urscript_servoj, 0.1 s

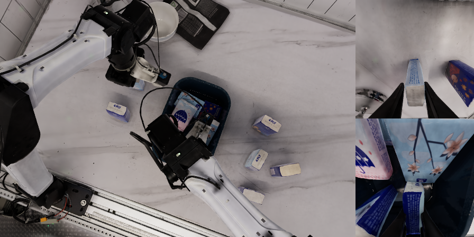R joints 58 111 76 -52 8 67, 211 -6 37, 16 -2 -99, -14 -99 0, 18. L joints -14 114 87 -63 -1 75, 358 215 60, -1 1 -100, -100 0 1, 39. Camera 145 0 751, 20 7 -98, 34 -94 0
servoj([1.0154, 1.9390, 1.3283, -0.9039, 0.1384, 1.1657]) # right
rq_move(205) # right
servoj([-0.2493, 1.9890, 1.5099, -1.1077, -0.0150, 1.3160]) # left
rq_move(143) # left

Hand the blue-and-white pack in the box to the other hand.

servoj([1.0215, 1.9046, 1.4051, -1.0088, 0.1376, 1.1711]) # right
rq_move(218) # right
rq_move(140) # left
